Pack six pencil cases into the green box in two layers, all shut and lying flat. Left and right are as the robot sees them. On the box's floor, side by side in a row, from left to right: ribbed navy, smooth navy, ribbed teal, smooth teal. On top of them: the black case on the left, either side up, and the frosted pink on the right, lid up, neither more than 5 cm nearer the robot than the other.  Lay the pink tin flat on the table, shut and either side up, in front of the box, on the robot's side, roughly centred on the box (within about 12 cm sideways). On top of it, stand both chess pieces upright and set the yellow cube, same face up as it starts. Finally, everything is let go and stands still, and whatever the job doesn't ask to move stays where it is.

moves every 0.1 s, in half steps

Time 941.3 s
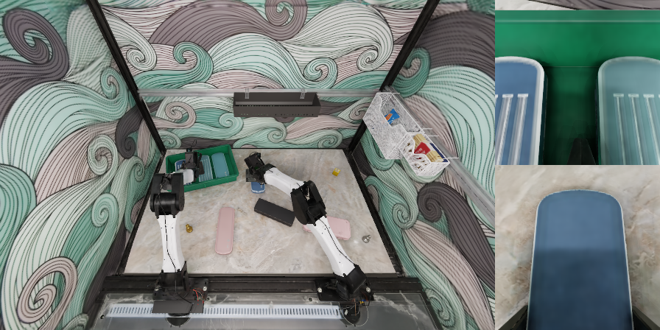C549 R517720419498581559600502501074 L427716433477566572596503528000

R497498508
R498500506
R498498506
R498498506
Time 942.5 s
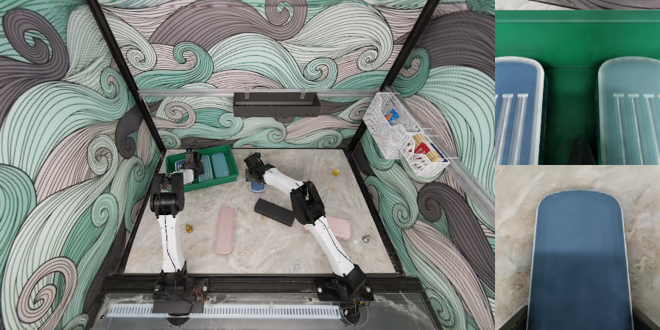C549 R517721420499580560600501501074 L427716433477566572596503528000

R500498500502500501521 L500498500500500500540
R500498500502500501521 L500498500500500500540
R500498500500500500519 L500498500500500500540
L500498500500500500540
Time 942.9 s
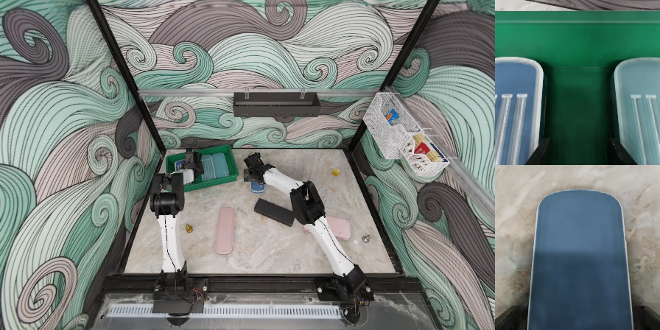C549 R517721420499580560600501501093 L427716433477565572596503528046

L500500500500500500540
L506500499498502499528
R499496502 L505504497497502500512
L498504496497500500505
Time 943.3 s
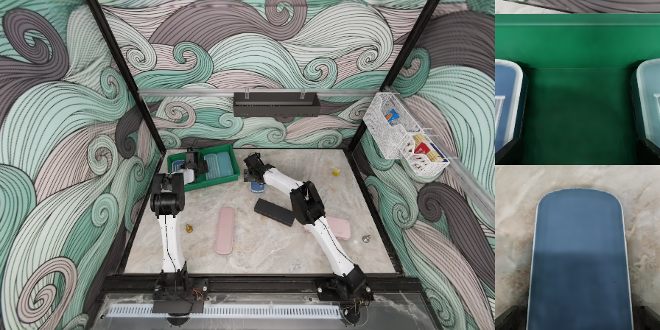C549 R517721420499580560600500501093 L428715433478565573596502527092

L494504495
L494504495
L497504495
R500470500 L498476496
R500444500 L498448496
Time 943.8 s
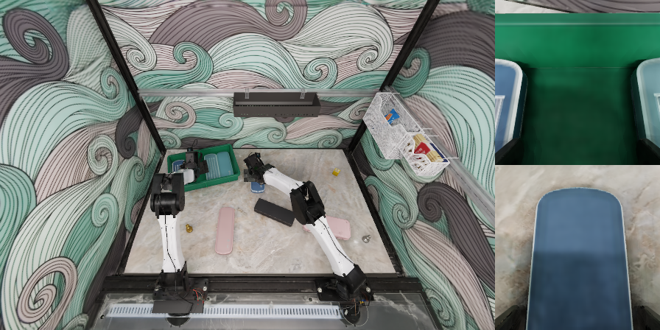C549 R517720419500580559600500501093 L429715433478566572596503527092

R516410492 L513414493496500499500
R529382485503498502500 L530378498500502500500
R552386469 L553372506506502499500
R564390461505494504500 L575384508508504499500
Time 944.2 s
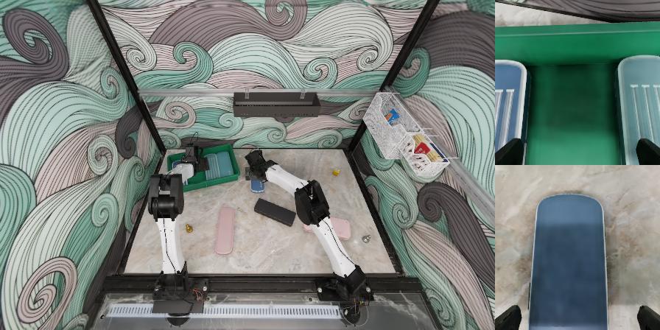C549 R521711415501582558600499501093 L433705430480570569597504524093

R571406461508494503500 L586412504508504499500
R571426467511492506500 L585438498504502498500
R566440468511490506500 L578446498504500498500
R561444467512490507500 L574438502507498498500
